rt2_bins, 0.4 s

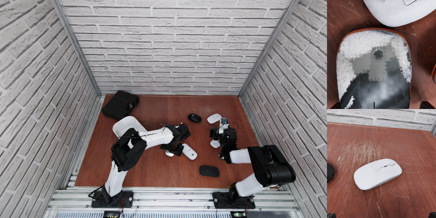R 388 -306 87, 93 -13 -35, -9 -99 13, 92. L 259 1 21, 10 -4 -99, -39 -92 0, 79. Camera -118 60 881, 63 -1 -77, 0 -100 1

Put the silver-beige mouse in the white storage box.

0 128 128 128 128 128 128 0 128 128 129 129 128 129 55
